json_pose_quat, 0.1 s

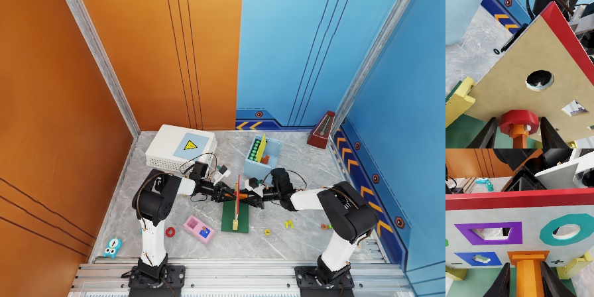R 281 -18 91, 6 94 -34, 100 -7 -2, 36. L 288 20 89, -22 -96 -18, -72 4 69, 50. Camera -127 61 900, 64 0 -77, 0 -100 0
{"right": {"position": [0.281, -0.018, 0.091], "rotation": [0.399, -0.601, -0.554, -0.416], "gripper": 0.036}, "left": {"position": [0.288, 0.020, 0.089], "rotation": [0.616, 0.671, -0.373, 0.179], "gripper": 0.050}}

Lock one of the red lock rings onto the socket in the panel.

{"right": {"position": [0.281, -0.022, 0.091], "rotation": [0.396, -0.603, -0.553, -0.418], "gripper": 0.037}, "left": {"position": [0.285, 0.024, 0.091], "rotation": [0.624, 0.667, -0.369, 0.171], "gripper": 0.051}}
